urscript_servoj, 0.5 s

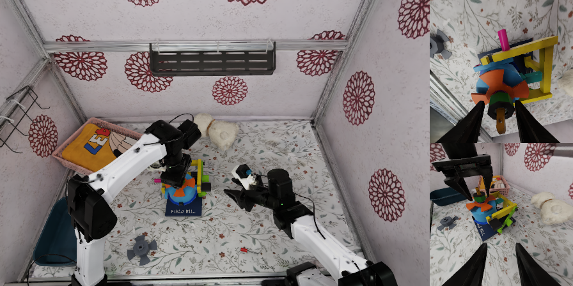R joints 17 62 29 6 -35 -16, 280 -116 185, 53 76 -37, 82 -57 1, 44. L joints -39 117 116 -86 -2 -113, 312 60 184, 8 -2 -100, 96 -29 8, 49. Camera -136 -55 900, 65 -1 -76, -2 -100 0
servoj([0.2971, 1.0857, 0.5050, 0.1112, -0.6119, -0.2755]) # right
rq_move(126) # right
servoj([-0.6813, 2.0400, 2.0179, -1.4942, -0.0302, -1.9646]) # left
rq_move(112) # left

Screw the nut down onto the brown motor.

rq_move(125) # right
servoj([-0.6814, 2.0420, 2.0266, -1.4985, -0.0296, -1.9644]) # left
rq_move(141) # left
